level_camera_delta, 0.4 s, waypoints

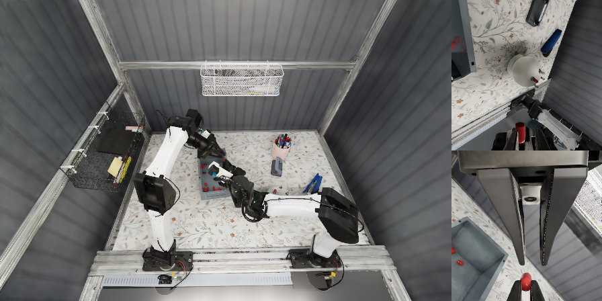R -3 635 458, -30 6 95, 66 -71 25, 8. L -25 617 488, 76 65 -6, 65 -73 23, 18. Camera 887, -1 77 64, 100 1 0

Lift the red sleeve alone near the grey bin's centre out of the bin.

R633527460443494504495 L469553536528491547499
